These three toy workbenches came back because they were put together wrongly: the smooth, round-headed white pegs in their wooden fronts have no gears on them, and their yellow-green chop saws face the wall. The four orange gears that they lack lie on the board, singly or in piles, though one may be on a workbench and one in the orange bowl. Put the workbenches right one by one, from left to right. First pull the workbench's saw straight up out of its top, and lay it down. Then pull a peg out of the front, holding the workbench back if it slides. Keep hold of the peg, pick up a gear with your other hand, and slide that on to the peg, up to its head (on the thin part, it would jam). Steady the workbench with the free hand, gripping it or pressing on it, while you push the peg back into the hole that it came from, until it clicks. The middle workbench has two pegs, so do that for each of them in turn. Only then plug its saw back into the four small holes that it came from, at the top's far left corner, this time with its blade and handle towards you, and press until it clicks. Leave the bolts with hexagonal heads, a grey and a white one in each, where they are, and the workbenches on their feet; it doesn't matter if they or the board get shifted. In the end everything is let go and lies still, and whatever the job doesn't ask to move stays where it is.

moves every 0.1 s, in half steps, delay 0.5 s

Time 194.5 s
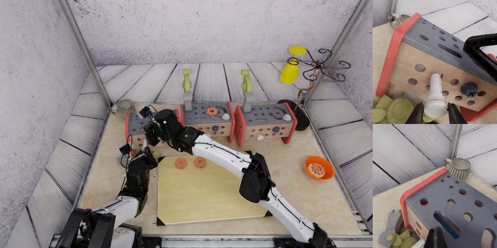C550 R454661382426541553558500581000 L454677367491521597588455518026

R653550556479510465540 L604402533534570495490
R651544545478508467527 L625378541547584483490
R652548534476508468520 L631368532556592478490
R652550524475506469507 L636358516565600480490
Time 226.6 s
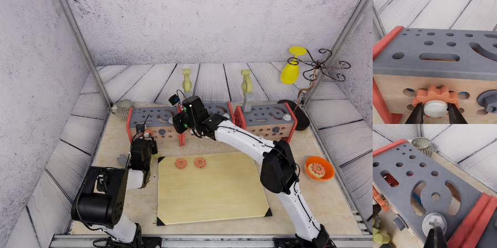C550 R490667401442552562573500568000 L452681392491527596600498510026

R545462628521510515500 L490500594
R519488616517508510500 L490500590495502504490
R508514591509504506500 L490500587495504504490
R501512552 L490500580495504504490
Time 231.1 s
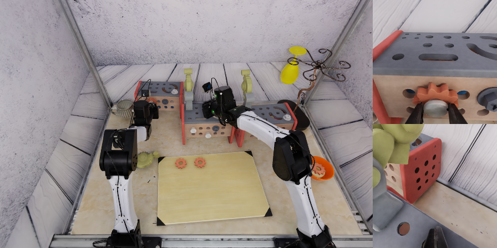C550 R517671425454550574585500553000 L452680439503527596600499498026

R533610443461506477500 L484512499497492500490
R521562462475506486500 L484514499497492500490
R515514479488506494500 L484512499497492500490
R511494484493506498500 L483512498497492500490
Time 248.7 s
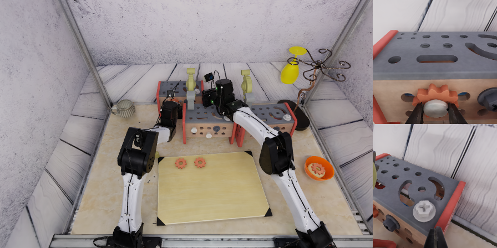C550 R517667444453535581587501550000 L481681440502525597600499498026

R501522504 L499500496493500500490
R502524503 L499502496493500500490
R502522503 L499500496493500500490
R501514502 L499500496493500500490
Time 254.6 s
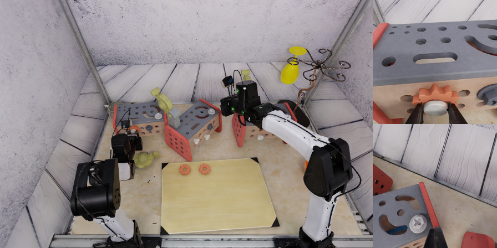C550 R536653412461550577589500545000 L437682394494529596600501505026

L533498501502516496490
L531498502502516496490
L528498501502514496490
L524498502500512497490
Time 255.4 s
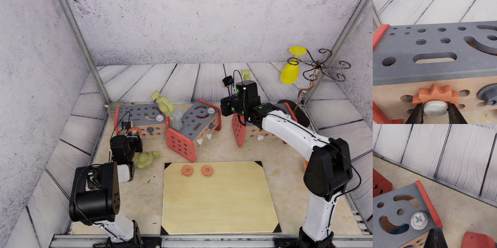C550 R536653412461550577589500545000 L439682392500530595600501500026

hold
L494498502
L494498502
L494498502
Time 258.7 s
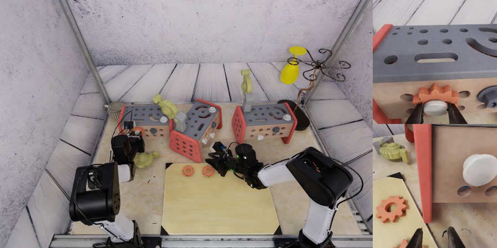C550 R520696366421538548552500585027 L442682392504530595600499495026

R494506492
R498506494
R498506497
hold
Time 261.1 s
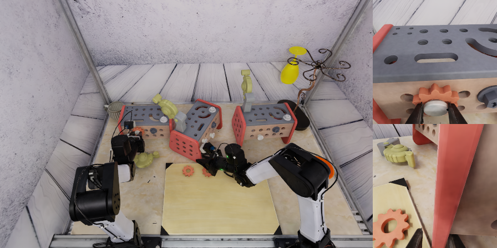C550 R509701368417535544546499589027 L442682392504530595600499495026

R503494508500506503500
R503494508500506503500
R502494506
R501496504
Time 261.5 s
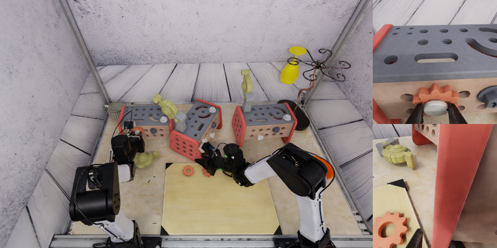C550 R509701369417535544547499588027 L442682392504530595600499495026

R501496502
R501496502
R501496502
hold
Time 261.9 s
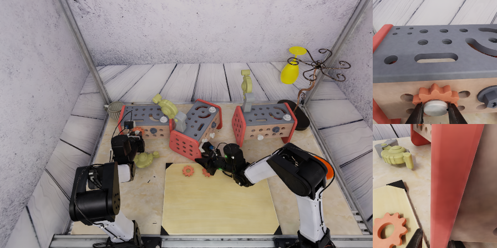C550 R509700369418535545548500588027 L442682392504530595600499495026

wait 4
R500496500
hold
R500496500503500500472
R500496500503500500472
R498498497501498502489
R499498498501498502488
R499498498501498502488
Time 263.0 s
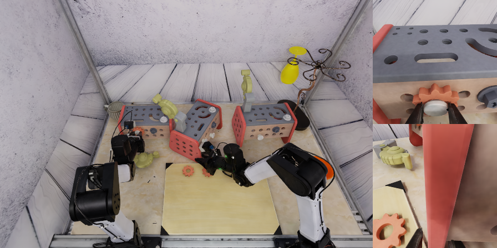C550 R509700369418535545549501587027 L442682392504530595600499495026

hold
hold
hold
hold
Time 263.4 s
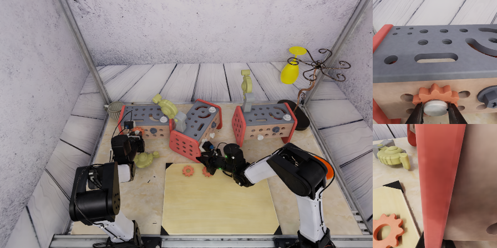C550 R509700370419534547550500587012 L442682392504530595600499496026

R504498499500502500490
R510498500
R520498503500512500490
R526498505498522501490
R517498510497534500490
R510498517497544500490
R499500526496552498490
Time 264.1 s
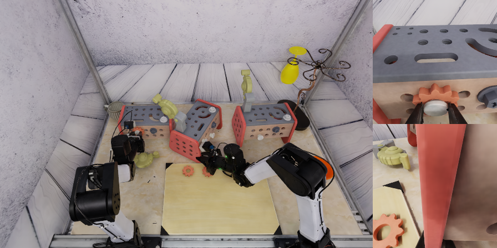C550 R509700370418534547550500587012 L442682392504530595600499496026

R488498531496558498490
R480498540494562499490 L504500499
R474498549494564499490 L507500500
R476498558496568501490 L514500499502508499490
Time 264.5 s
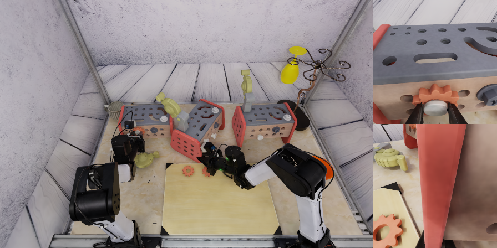C550 R510700370421532552555500584012 L442682392504530595600499496026

R483498568496572501490 L522500499502512499490
R490498574494576502490 L532500499500518497490
R499498583494578502490 L538502497500520497490
R508496588496582501490 L537502490500520497490
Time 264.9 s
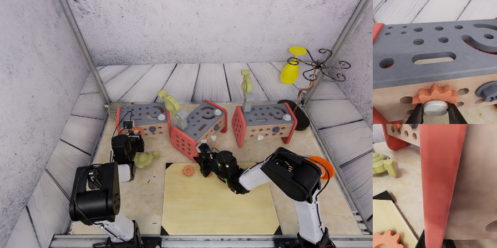C550 R505700370431533565568499573013 L440682392500530595600500500026

R520498590496584501490 L536504481499518498490
R528498589496584501490 L521506467499510498500
R528500574496580498490 L485508456496492501500
R530502567496578498490 L462506456497480502500
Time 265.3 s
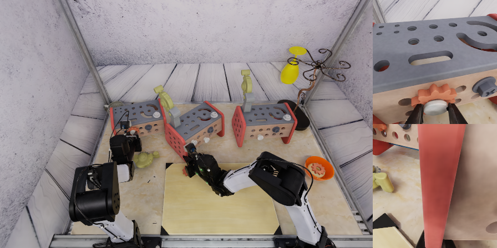C550 R492700373445533577581500558012 L437681392496530595600501504026

R500500500500500500490 L500500500500500500500
R500500500500500500490 L500500500500500500500
R506498495 L489504506
R498490511497506502490 L471508501497484502500
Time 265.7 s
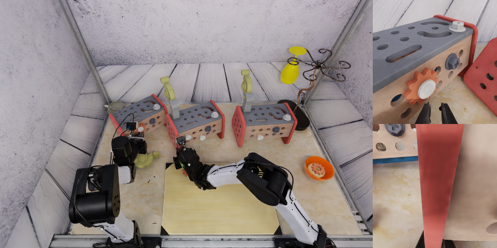C550 R485699384466533588593501536012 L448681389515528595599498485011

R497490510498506504490 L460510503495478504500
R497490510498506504490 L455512503495476504500
R497490510498506504490 L454512505495474504500
R498490511498506504490 L454512505495474504500
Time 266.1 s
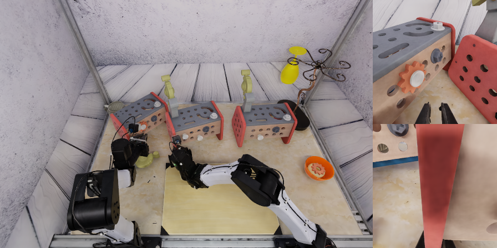C550 R484700385469532589595500532012 L453679387525525593597497475011

R499490508498504504490 L454512505495474504500
R501492504 L458512504495476504500
R502494503 L465510503497480502500
R502494503 L471510501496484501500
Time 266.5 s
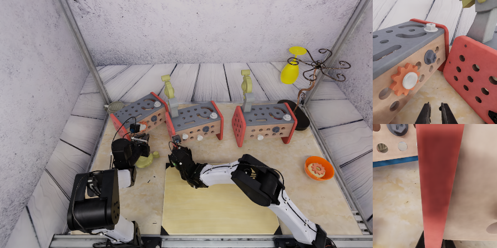C550 R483700385470533589595500532012 L454679387527525593596497473011

R502496503 L477510499496488501500
R502496503 L486508498497492500500
R503496500 L494506499
R503498500 L500504497
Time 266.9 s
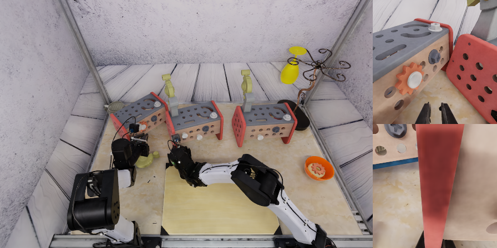C550 R483700386471533590595501531012 L452679387523526594597498477011

L503504498
L503504498
hold
hold
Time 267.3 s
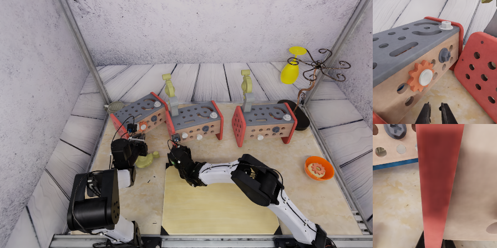C550 R483700386471533590595501531012 L448680387516527595599498484011

hold
R503498498 L500504500497496500518
R505498496 L497508502495492496518
R506498485 L488524501487472492510
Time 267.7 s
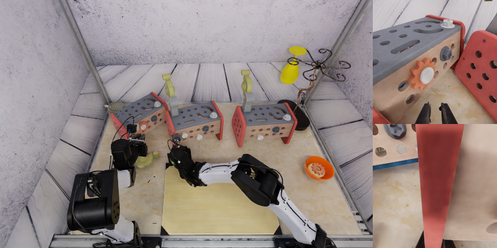C550 R483700386471533590595501531012 L448680387516527595599498484011

R509498476 L478540501479452488500
R515498466 L469554495473430487500
R519500456 L452560489469412488500
R529500461500508500490 L435554476474400495500
R536502468500512500490 L426542468480392503500
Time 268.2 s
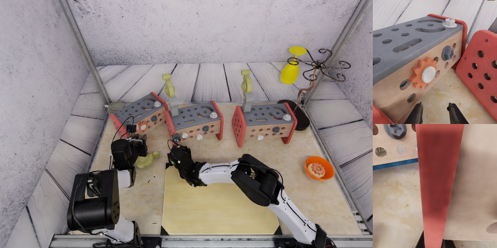C550 R483700386471533590595501531012 L447681387513528595599497487028

R540500487500520500490 L427526455491396512500
R547502503500528500490 L429514448497400520500
R546502518500538500490 L435510456501420522500
R545502531500544500490 L443508470503440520500
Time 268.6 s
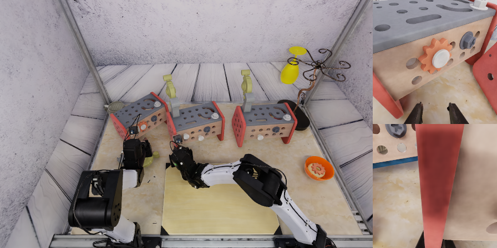C550 R485699383469533589595502532012 L446688386489540591598492516028

R543502545500550500490 L450512487504462515500
R543514555501552494490 L463516500503476510500
R541526552500548487490 L476510511505488506500
R541532545501546484490 L481500514505492504500
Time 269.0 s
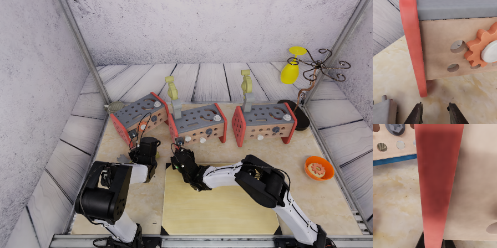C550 R487699381472534590596502529012 L438693381446543572579498561028

R542536526500536483490 L488490514505494504500
R542536513501528482490 L491488512505496504500
R542538503501522482490 L496490511504496505500
R538536501501518482490 L495494506
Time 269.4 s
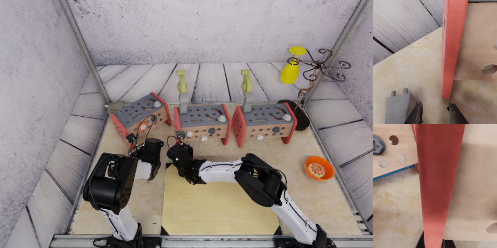C550 R487695388484534593599509514012 L433697379435541564571503571028

R536536501501516482490 L495496506
R533536501501516482490 L495496506
R531532502501514484490 L496496505
R526522501502512489490 L497496502
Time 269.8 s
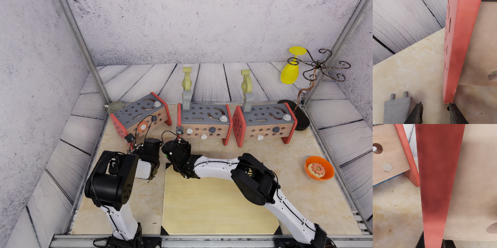C550 R487695392493534594599509504012 L432697380434540563569501572028

R516508501502508496490
R508498501
R503494500
R498492501
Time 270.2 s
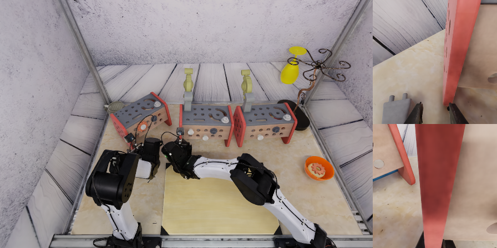C550 R490697392497534594600505501012 L432697380433539563569501573028

R498492501
R498492501
R498492501
R498492501
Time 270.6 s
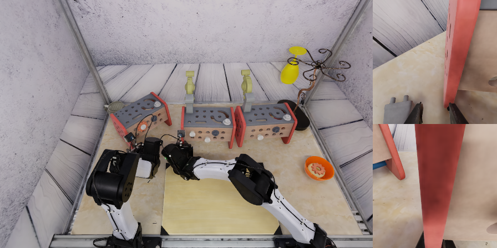C550 R492700392503534594600500497012 L431697381432538562568502573028

R498492501
R498492501
R497494500
R497494500
R497496500
R497498500
R497498500
R496498498
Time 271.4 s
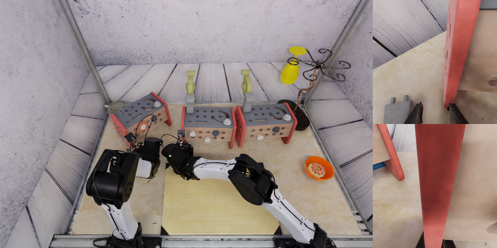C550 R493700392503534594600501496012 L431697381432538562568502573028

R496498498
R496498498500498500518
R496498498500498500518
R496500498499498498516
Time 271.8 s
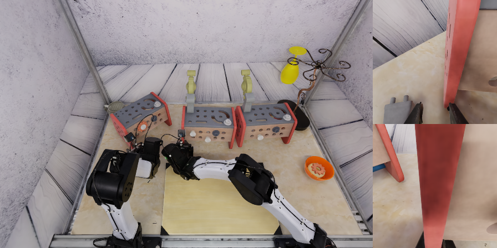C550 R493700392503533594600501496012 L431697381432538562568502573028

R498504497496494491500
R498506497494494489500
R498506497494494489500
R498506497494494489500
R498506497494494489500
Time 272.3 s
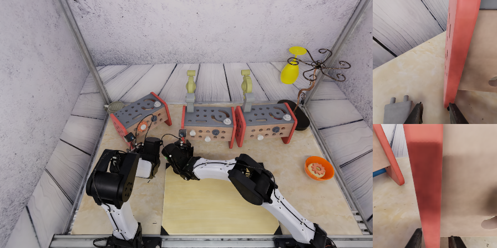C550 R493699393504532595600506494029 L431697381432538562568502573028

R498504497494494492500
R496504495496496495500
R494498492497494500500
R494492489498494501500
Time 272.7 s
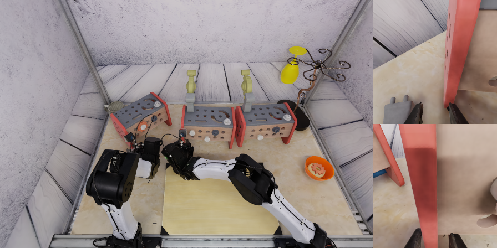C550 R493699393504532595600505494029 L431697381432538562568502573028

R496484478497490502500
R497472470495484504500
R504448472487470500500 L505500504500504497500
R510428480479458495500 L510498507500508497500
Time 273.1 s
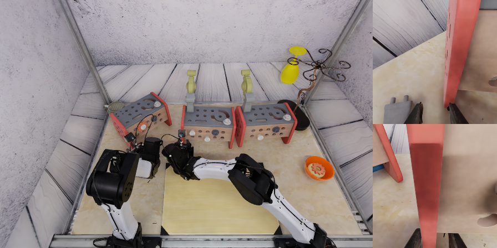C550 R493700393504533594600501495029 L431697381432538562568502573028

R527410480469442488500 L514498515502512496500
R546406481460432483500 L516498518503516498500
R561420458454424482500 L508500524503516498500
R562436436452420483500 L499506526502512499500
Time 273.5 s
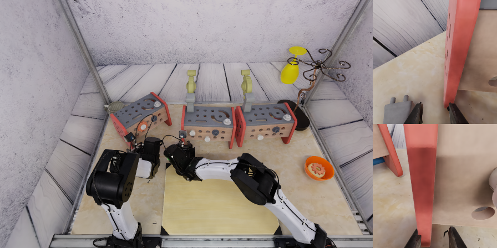C550 R494700390500537593600499500030 L431697381432538562568502573028

R552458422458426487500 L489512526500508500500
R534482412460434490500 L483512528
R513514423468450491500 L484506529
R501532437475464493500 L485504526
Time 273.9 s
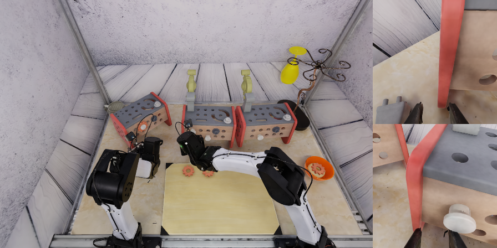C550 R501684388480551584597496525030 L433696383435538566572500570028

R493536458482478496500 L490504517
R493526470489486498500 L495502514
R491512482493492500500 L499500508
R492508486496494501500 L498500507
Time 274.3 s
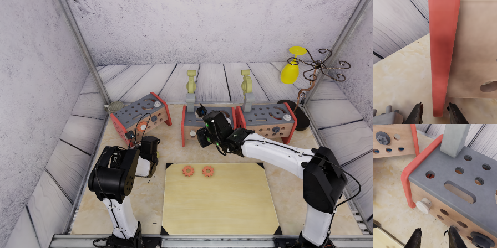C550 R513670381459565564584499554030 L431699387438539568573500568028

R492506489 L498500504
R490504490 L498500504
R492504493
R496504495
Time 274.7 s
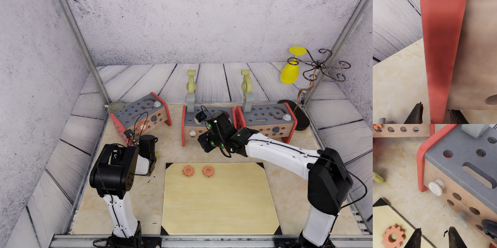C550 R513674376456570556579500561030 L429700389438539568574500567028

R499504498
hold
hold
hold
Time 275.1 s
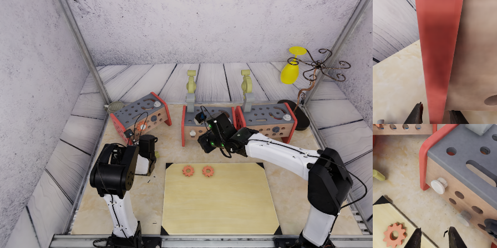C550 R513674376455571555578501562030 L429700389438539569574500567028

L500498500500500500472
L500498500500500500472
L500498500500500500489
L500498500502498499489
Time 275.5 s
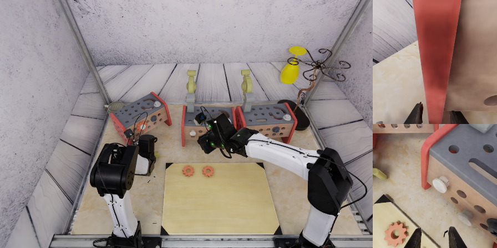C550 R513675375455571554578502563030 L429700389439539569575500567028

L500498500502498499489
hold
hold
L500498500
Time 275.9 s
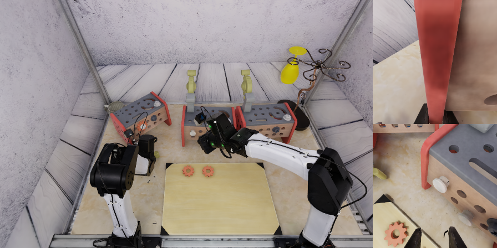C550 R513675375455571554578502563030 L429700389439539569575500566013

L499498498
L505498496500502500490
L508498494500506500490
L510498490500514500490
L514498485500524500490
L509498486500534500490
L505498486501540502490
L497498490501542502490
L498496494501546502490
L495496494500546500490
